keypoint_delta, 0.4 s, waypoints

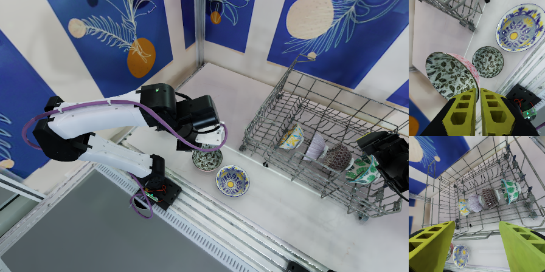R 426 415 235, 22 68 70, 61 46 -65, 70. L -21 509 341, 26 91 33, -6 36 -93, 4. Camera 708, 0 82 58, 100 0 0

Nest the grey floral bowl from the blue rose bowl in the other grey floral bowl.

R500500500497498503503502497 L538534457460502515461504507
